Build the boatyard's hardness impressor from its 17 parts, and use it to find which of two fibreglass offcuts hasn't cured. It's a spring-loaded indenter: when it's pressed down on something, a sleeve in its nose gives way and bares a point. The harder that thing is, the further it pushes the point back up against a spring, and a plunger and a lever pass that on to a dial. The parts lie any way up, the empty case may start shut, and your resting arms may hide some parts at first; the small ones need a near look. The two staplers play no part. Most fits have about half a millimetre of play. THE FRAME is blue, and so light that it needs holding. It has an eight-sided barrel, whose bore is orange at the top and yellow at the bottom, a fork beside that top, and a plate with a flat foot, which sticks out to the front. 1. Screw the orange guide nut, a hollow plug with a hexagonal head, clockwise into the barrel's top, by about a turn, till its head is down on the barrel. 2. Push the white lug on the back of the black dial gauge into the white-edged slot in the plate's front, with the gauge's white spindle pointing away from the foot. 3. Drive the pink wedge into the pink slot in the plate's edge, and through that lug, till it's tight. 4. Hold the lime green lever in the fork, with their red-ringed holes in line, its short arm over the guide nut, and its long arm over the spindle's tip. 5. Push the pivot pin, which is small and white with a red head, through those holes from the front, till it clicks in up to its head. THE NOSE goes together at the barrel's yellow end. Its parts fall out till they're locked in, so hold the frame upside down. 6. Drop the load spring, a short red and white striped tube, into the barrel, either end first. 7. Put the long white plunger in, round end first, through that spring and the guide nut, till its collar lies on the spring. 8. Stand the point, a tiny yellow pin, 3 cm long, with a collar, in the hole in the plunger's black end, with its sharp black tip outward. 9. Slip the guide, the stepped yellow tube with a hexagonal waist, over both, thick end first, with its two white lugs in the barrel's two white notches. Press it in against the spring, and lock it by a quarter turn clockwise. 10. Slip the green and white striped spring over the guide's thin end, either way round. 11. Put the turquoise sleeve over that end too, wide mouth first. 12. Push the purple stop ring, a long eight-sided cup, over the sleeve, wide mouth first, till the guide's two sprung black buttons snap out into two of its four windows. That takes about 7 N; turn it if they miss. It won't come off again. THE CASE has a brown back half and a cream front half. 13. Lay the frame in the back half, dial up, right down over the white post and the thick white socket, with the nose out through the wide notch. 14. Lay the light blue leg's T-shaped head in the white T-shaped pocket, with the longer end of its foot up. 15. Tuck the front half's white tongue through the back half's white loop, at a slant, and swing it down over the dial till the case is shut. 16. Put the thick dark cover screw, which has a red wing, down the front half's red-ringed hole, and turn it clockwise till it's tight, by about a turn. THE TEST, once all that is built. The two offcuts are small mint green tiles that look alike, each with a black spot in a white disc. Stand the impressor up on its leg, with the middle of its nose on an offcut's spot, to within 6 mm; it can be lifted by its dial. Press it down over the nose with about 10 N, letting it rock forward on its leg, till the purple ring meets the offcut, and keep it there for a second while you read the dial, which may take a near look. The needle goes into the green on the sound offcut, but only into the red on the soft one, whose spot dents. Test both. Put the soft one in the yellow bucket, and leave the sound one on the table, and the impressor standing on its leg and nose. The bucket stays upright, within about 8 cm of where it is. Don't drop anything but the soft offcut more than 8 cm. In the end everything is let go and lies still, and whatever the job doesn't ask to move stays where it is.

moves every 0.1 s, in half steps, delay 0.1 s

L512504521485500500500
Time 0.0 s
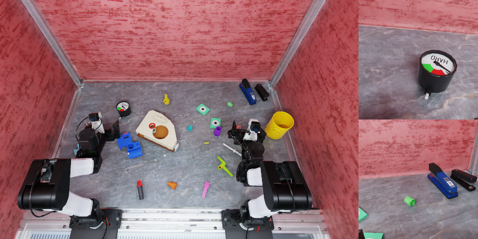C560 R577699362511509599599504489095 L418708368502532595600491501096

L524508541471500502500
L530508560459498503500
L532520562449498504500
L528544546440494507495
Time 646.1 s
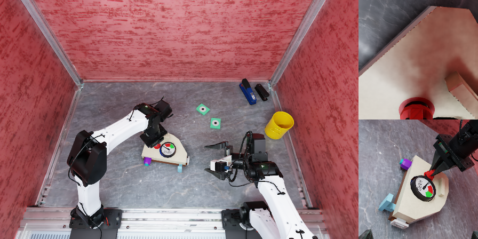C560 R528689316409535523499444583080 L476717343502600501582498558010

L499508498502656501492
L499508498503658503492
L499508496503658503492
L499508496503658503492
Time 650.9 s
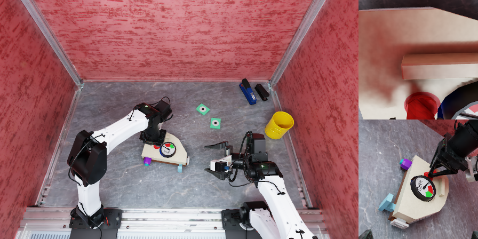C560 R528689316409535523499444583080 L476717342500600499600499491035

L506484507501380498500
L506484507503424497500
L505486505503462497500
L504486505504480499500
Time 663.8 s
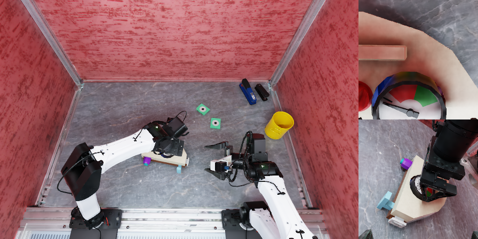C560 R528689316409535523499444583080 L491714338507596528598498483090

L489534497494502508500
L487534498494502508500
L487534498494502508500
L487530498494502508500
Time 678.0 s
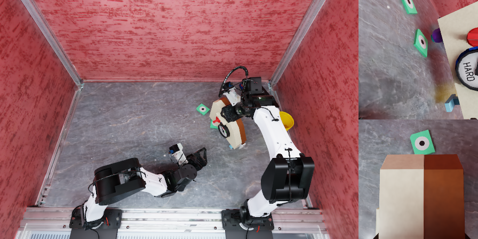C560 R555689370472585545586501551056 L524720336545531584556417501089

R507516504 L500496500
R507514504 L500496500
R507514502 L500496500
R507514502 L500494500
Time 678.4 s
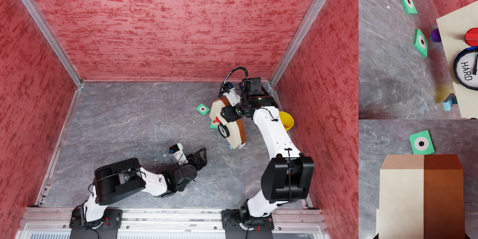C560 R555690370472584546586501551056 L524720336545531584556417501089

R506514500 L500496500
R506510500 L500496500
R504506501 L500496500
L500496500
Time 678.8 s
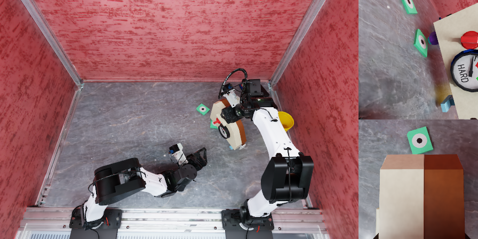C560 R556692370473585546586500550056 L524720336545531584556417501089

R501496502 L500496500
R498496501 L500496500
hold
hold
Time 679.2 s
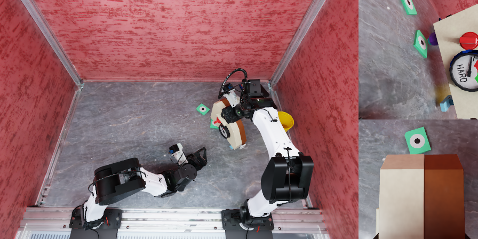C560 R556692371474585546587499550056 L524720336545531584555417501089

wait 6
R499504498
R499510498
R499514498499498502490
R498516501
R497514503
R495512504
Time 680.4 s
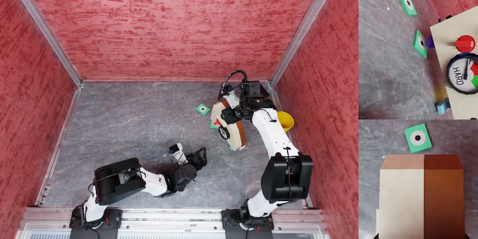C560 R556694370474585546587500550056 L524720336545531584555417501089

R495508504
R495504504
R495504504
R494504502
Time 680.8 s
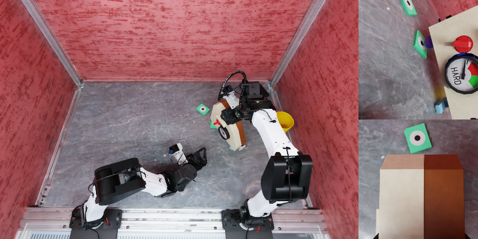C560 R556695370474585546587500550056 L524720336545531584555417501089

R496504501
R496504501
R496504499
R498506499
R498506499
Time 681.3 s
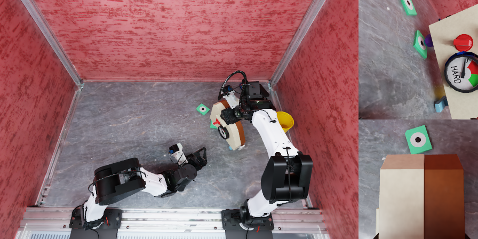C560 R556694371473584546587500550056 L524720336545531584555417501089

R498504501
hold
hold
hold
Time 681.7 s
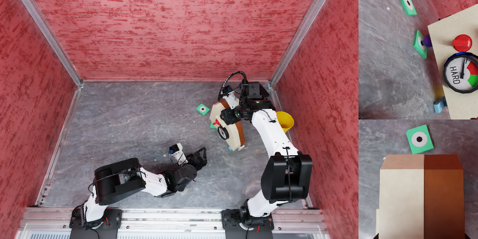C560 R555695371473585546586501550056 L524720336545531584555417501089

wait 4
R500502500
R499506498498500501490
R499508498
R499508498
R498508499
R498510499
R498510499
R499510498
R499510498
R501510498
R501510498
R499510498
R499508496
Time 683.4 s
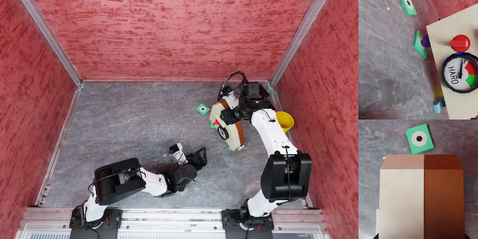C560 R555696371473585546586501550056 L524720336545531584555417501089

R499508496
R501508496
R501508496
R501508496
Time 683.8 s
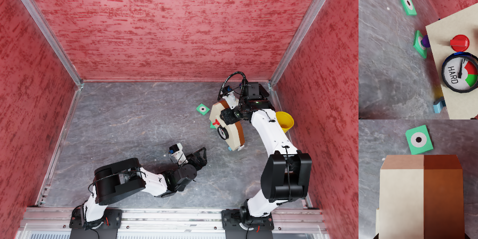C560 R555696371472584546587501550056 L524720336545531584555417501089

R500506494
R500506494
R500506494
R500506494
R502506493
R502506493
R500506494
R500504494
R500504494
R501504496
R500504494
R501504496
R501504496
R501504496
R501506496
R501510496
R500516494494502500490
R502524491489502499490
R502532487484502496490
R503540482480504495490
R504548478476504495490
R505556474473504493490
R505556474473504491490
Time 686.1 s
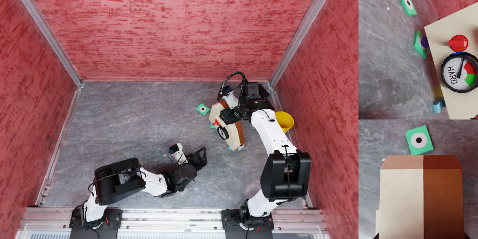C560 R555696372472584546587501550056 L524720336545531584555417501089

R507560467471504492490
R508564462468504490490
R509568458466504491490
R510572454464504491490
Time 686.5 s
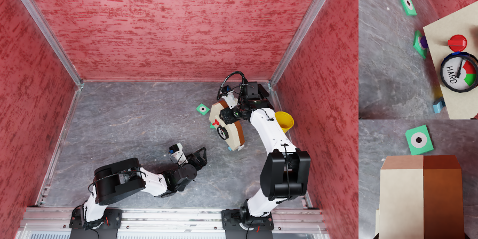C560 R555697372473585545586501550056 L524720336545531584555417501089

R511574451464504490490
R511574451464504490490
R513574451464504490490
R513572451464504491490
R513572451462504492490
R513574451462504492490
R513572451464504491490
R513572451464504491490
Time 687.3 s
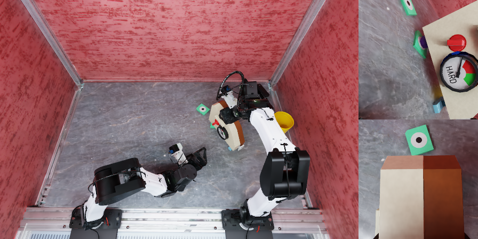C560 R555697372473585545586501550056 L524720336545531584555417501089

R513572451464504491490
R513572451464504491490
R513572451464504491490
R514576446462506490490
R515582442457506489490
R514582440457506489490
R514582440457506489490
R514582440457504489490
R514582440458504491490
R514582440458504491490
R514582440457504489490
R514582440457506489490
R514582440457506489490
R514582440457504489490
R514582440458504491490
R513582438458504491490
R513582438457506489490
R514582440457506489490
R514582440457506489490
R513582438458504491490
R513582438458504491490
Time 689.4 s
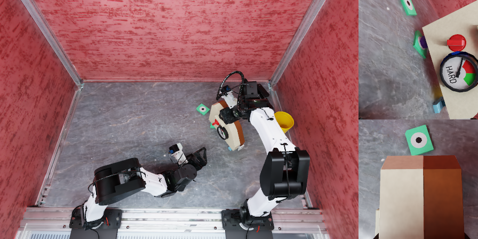C560 R555697372473585545586501550056 L524720336545531584555417501089

R513582438457504489490
R514582440457506489490
R514582440457506489490
R513582438457504489490
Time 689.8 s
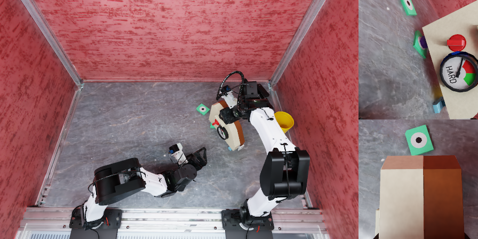C560 R555697372473585545586501550056 L524720336545531584555417501089

R513582438458504491490
R513582438458504491490
R513582438457506489490
R514582440457506489490
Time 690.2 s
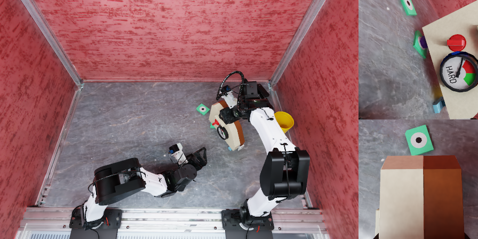C560 R555697372473585545586501550056 L524720336545531584555417501089

R514582440457506489490
R516588431453506488490
R518594424451506487490
R518594424449506488490
R519600420446506486490
R520602415444506487490
R520606411442506485490
R523610406439506484490
R523610406439506484490
R523610406439506484490
R523610406440506486490
R523610406440506486490
R521610407439506484490
R521610407439506484490
R523610406440506486490
R523610404440506486490
R521610405440506486490
R521610405440506486490
R521610405440506486490
R521610405440506486490
R521610405440506486490
R500500500500500500490
hold
R501502498
R503506495
R503506495
R503506495
R503506495
R503506495
R503506495
R503506495
R506526477484502496490
R511546457473504493490
R514560446466504491490
R517572435459504489490
R518580426455504488490
R518580426453504488490
R519588420451506487490
R521594413446506486490
R522600409444506485490
R523604404442506485490
R524608402439506484490
R524606402439506484490
R524606402439506484490
R524606402439506484490
R523606400439506484490
R523606400439506484490
R523606400439506484490
R523606400439506484490
R523606400439506484490
R523606400439506484490
R523606400439506484490
R523606400439506484490
R523606400439506484490
R523606400439506484490
R500500500500500500490
hold
R501504498
R503506495
R503506495
R503508495
R503508495
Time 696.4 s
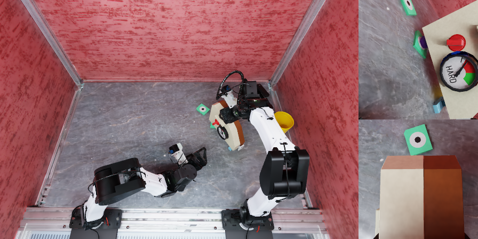C560 R555697373473585545587501550056 L524720336545531584555417501089

R503508495
R503506495
R503506495
R503506495
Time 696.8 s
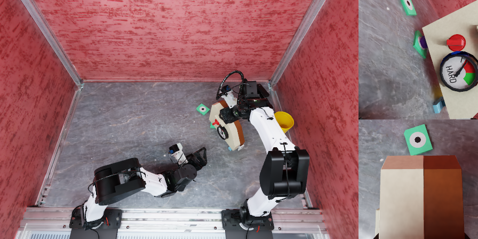C560 R555697373473585545587501550056 L524720336545531584555417501089

R501506498
R501506498
R503506497
R503506497
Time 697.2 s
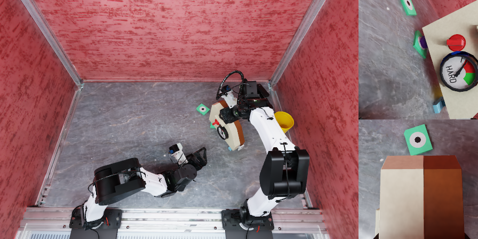C560 R555697373473585545587501550056 L524719336545531584555417501089

R501506498
R501506498
R502522487491502496490
R504534478484502494490
R506536477483502492490
R508544471479502491490
R509552464475502493490
R509556460473502491490
R510560455471502492490
R511564451468502490490
R512568449466502489490
R513572444464502490490
R512576440461502488490
R512576440461502488490
R512576440461502488490
R514576440461502488490
R514576440461502488490
R514576440461502488490
R515576442461502488490
R515576442461502488490
R514576440461502488490
R514576440462502490490
R514576440462502490490
R512576440462502490490
R512576440461502488490
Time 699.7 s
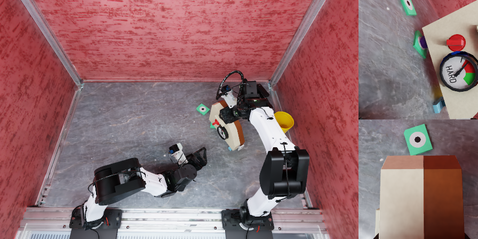C560 R555697373474585545587501550056 L524719336545531584555417501089

R512576440461502488490
R514576440462502490490
R514576440462502490490
R512576440462502490490
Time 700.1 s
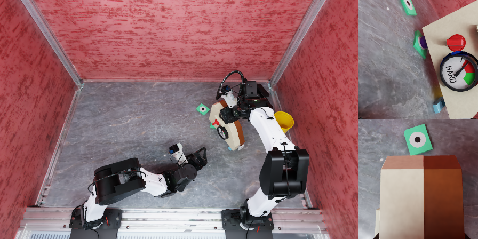C560 R555697373474585545587501550056 L524719336545531584555417501089

R512576440462502490490
R512576440461502488490
R514576440462502490490
R514576440462502490490
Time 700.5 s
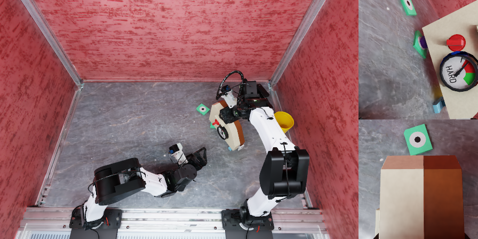C560 R555697373474585545587501550056 L524719336545531584555417501089

R512576440462502490490
R512576440462502490490
R509578445464502490490
R507578450464502490490
R507578450464502490490
R507578450464502491490
R507578450466502491490
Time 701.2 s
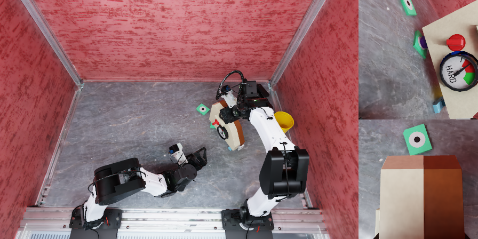C560 R555697373474586545587501549056 L524719336545531584555417501089

R507578450466502491490
R506578448466502491490
R506578448466500491490
R507578450466502491490
R507578450466502491490
R507578450466500491490
R506578448466500491490
R506578448466500491490
R506578448466502491490
R507578450466502491490
